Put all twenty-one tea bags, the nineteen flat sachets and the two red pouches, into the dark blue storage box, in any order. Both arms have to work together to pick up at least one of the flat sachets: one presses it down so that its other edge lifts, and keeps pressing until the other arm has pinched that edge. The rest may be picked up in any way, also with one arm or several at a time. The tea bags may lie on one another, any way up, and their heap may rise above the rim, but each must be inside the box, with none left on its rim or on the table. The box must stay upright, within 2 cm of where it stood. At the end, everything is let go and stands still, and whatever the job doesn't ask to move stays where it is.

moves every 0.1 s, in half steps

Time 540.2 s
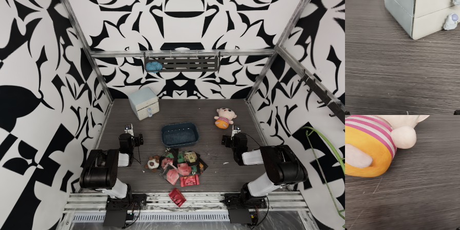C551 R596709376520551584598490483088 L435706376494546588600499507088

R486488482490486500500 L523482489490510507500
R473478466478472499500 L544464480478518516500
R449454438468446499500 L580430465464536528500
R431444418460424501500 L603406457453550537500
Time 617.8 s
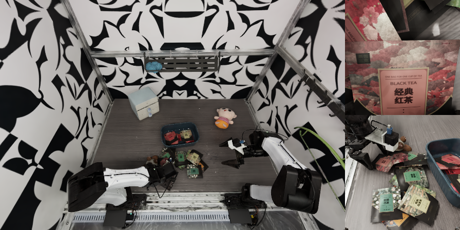C551 R559675327408539508509499600086 L487720312517594528584501446087

L500514497
L494518495
L490518493
L500500500500500500500
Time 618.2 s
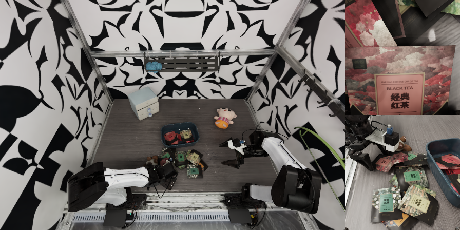C551 R559675327408539508509499600086 L489720313519594529585499447087

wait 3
L492508494498500503500
L484514491496502505500
L484514491496502505495
L484514491496502505495
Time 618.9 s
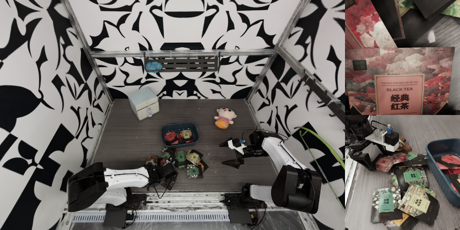C551 R559675327408539508509499600086 L489720313520593530585499447086

L486514492495502506495
L485514489495502506495
L485514489495502506495
L485514489495502506495
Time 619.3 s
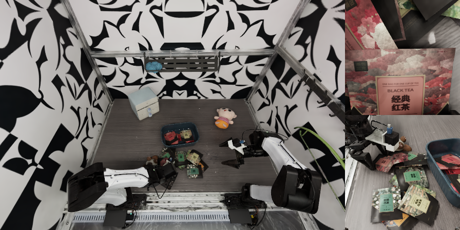C551 R559675327408539508509499600086 L489720313520593531585499447078

L485514489495502506495
L487514491495500506495
L487514491495502506495
L488512489495502506509
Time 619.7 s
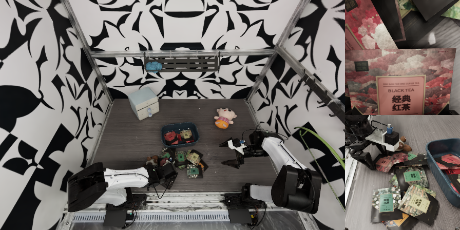C551 R559675327408539508509499600086 L489720313520593531585499447077

L488512489495502506500
L488514489495502506500
L488514489495502506500
L487514491495500506500
L487514491495502506500
L487514491495502506500
L488512489495502506500
L488514489495502506500
L489482492495502506500
L492450494495500506500
L495412496495502506500
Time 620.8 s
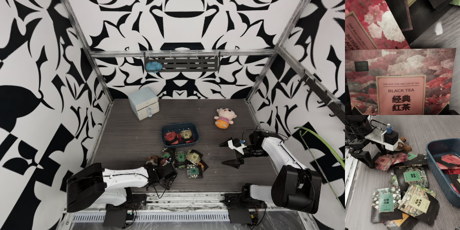C551 R559675327408539508509499600086 L486719312516595529585502447077

L512376507
L535350533498488493500
L537348547493474492500
L550358581488460496500
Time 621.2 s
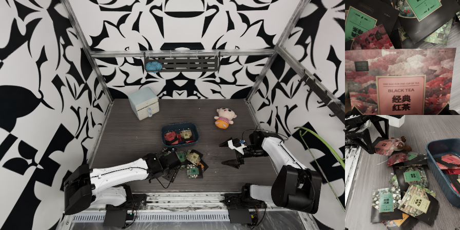C551 R559675327408539508509499600086 L492698318516594529588500452077

L559372602485454497500
L574414629484446498500
L583448640485440497500
L590474648486440495500
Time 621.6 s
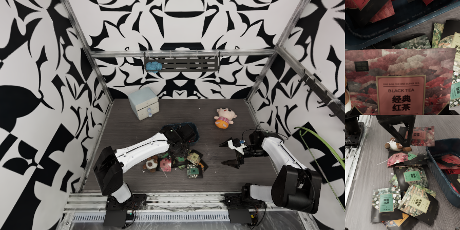C551 R559675327408539508509499600086 L506687340507597525598498478077

L594482653489442495500
L590484648493442492500
L581488636494442491500
L552530592495458494500
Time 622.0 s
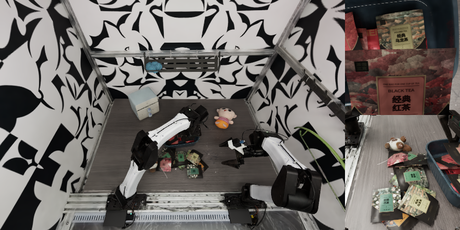C551 R559675327408539508509499600086 L523689365504597524600495505077

L524568555494474498500
L500590517494486501500
L505590514500492497500
L511572518505494494500
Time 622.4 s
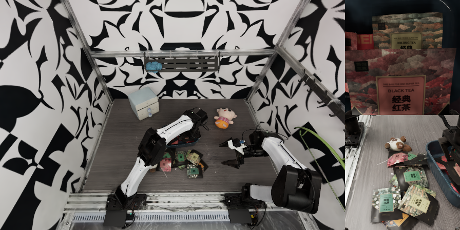C551 R559675327408539508509499600086 L522705366497598517599501512077

L520548524508494489500
L523516529511496485500
L521504525508496489500
L516494522507496490500
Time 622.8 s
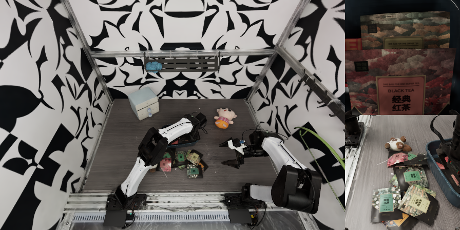C551 R559675327408539508509499600086 L523710367498598519599499513077

L513490519506496492500
L510490517505496494500
L509492514505496494500
L508492513504498495500
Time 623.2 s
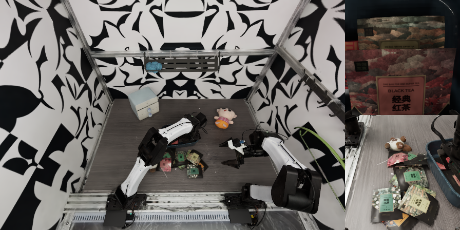C551 R559675327408539508509499600086 L523710368500598520599498514077

L506492512504498495500
L506492509
L505494506
L505496504
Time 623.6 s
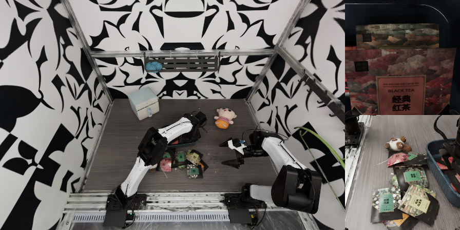C551 R559675327408539508509499600086 L524709369502598521599495515077

hold
hold
hold
L500500500500500500514
L500500500500500500511
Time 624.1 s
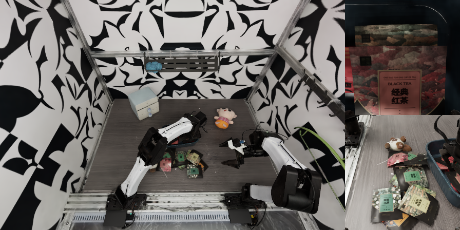C551 R559675327408539508509499600086 L524709369502598522599495515084

L500500500500500500507
hold
hold
hold
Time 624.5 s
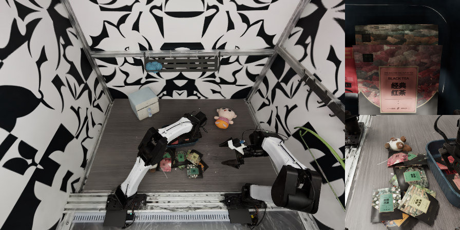C551 R559675327408539508509499600086 L524709369502598522599495515087

L500470500
L500442500
L503418475498514503500
L500414446494530508500
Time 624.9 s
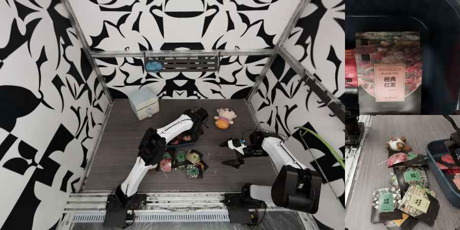C551 R559675327408539508509499600086 L526701371504597523599493513087

L502438395488558513500
L510446361487584515500
L520442344489598512500
L522440345491602509500
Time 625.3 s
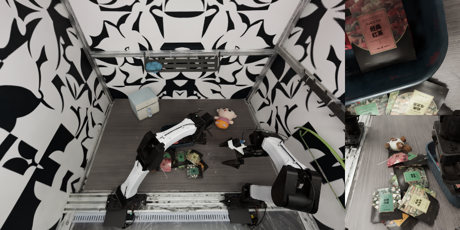C551 R559675327408539508509499600086 L529695353504599515598499479087

L512452378494586505500
L502466405494570505500
L494476444495546504500
L490480466498528503500
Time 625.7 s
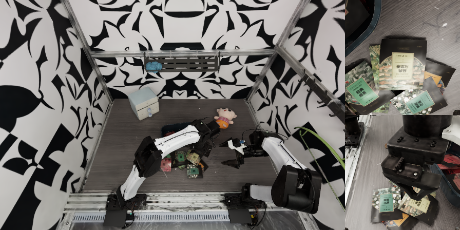C551 R559675327408539508509499600086 L532692340506599511586500449087

L487482481500516500500
L487480483500510500500
L486480485500508500500
L489478487501508498500
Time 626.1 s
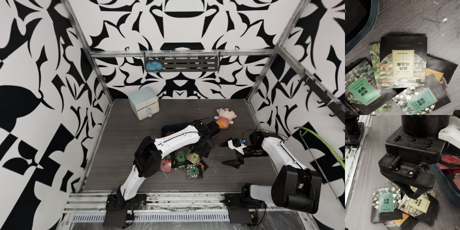C551 R559675327408539508509499600086 L532692340506599510584501446087

L488480489
L493486492
L496496495
L500504497
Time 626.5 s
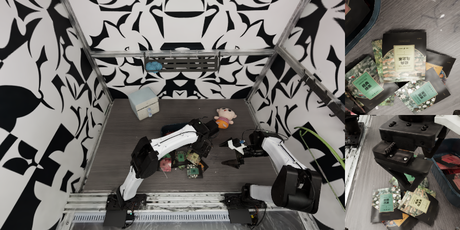C551 R559675327408539508509499600086 L530689339507599511583500445087

L501506498
L501504498
L501504498
L501504498
L501504498
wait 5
L508502513513498492500
L517502525526498484500
L528498543547496470500
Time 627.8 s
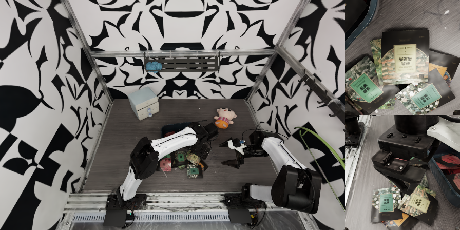C551 R559675327408539508509499600086 L529694338507599513583502444087

L543482566566494457500
L550490571565494456500
L554502572555494458500
L548526560540494469500
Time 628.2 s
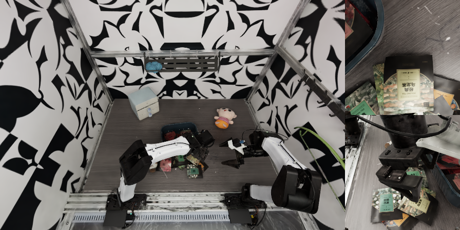C551 R559675327408539508509499600086 L531699342520592534583503444087

L536542546527494477500
L530542537520496483500
L528546530517496487500
L524542525513498492500
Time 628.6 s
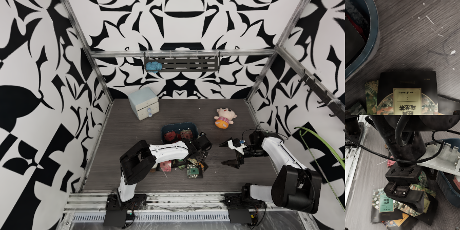C551 R559675327408539508509499600086 L533707345525588540584501445087

L521538518509498494500
L519526511509498494500
L517520510508500496500
L515516511508498496500
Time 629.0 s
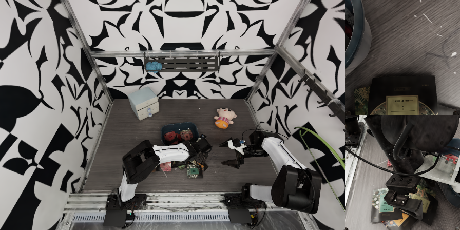C551 R559675327408539508509499600086 L535710345527587541583500445087

L511512513507498498500
L508510513506498499500
L505510514506498499500
L505510514506496499500
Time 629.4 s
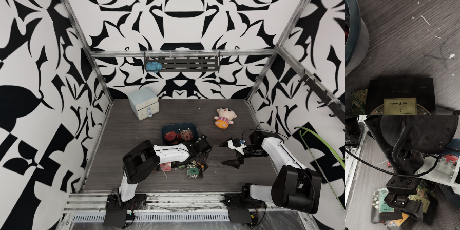C551 R559675327408539508509499600086 L536711345528587541583500444087

L503510512504498501500
L503508510
L501504508
L502498507
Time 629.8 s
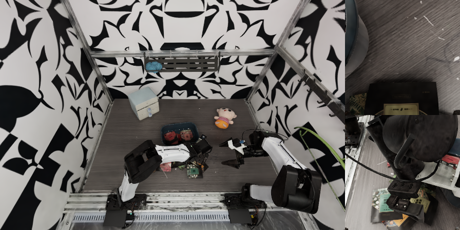C551 R559675327408539508509499600086 L536712345527587542583501445087

L502496504
L502496504
L502496504
L502496501
L502496501
L502496501
L502496501
L502496501
L502496501
hold
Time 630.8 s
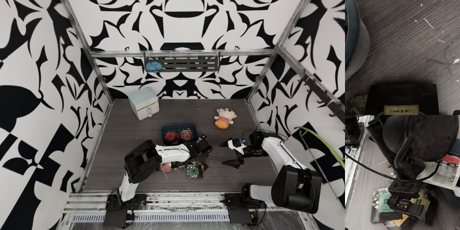C551 R559675327408539508509499600086 L536712346527586543583501445087

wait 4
L497506508500498500500
L495512514
L496516512
L499520509
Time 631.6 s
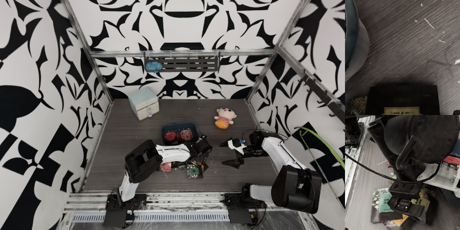C551 R559675327408539508509499600086 L536713346527586543583502445087

L499522509
L498524506
L496526505
L493528502
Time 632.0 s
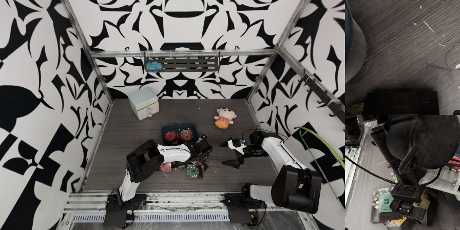C551 R559675327408539508509499600086 L537714347528586544583501445087

L492530501
L487532501
L487534501
L486534499
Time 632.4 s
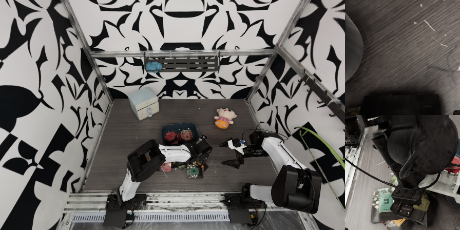C551 R559675327408539508509499600086 L538716347528585544583501445087

L487534498
L484532495
L484532495
L484532495
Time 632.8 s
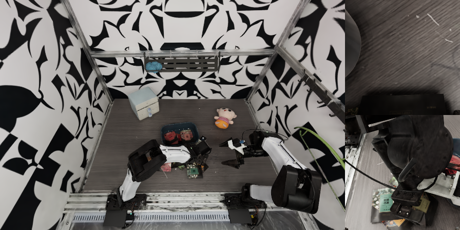C551 R559675327408539508509499600086 L537718347528585544583501445087

L485528497
L485524497
L485522497498498503495
L485522497498498503495
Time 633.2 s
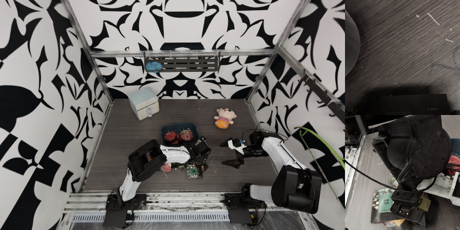C551 R559675327408539508509499600086 L537719347529585544583501445084

L485522497498498503495
L485522497498498503495
L485520497498498503495
L486518495496498502495
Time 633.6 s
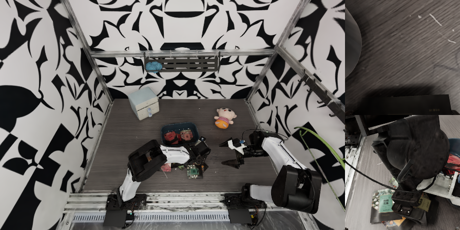C551 R559675327408539508509499600086 L537719347529584545584501445079

L488518493495500504495
L486518492494500505495
L486518492494500505495
L486518492494500505509
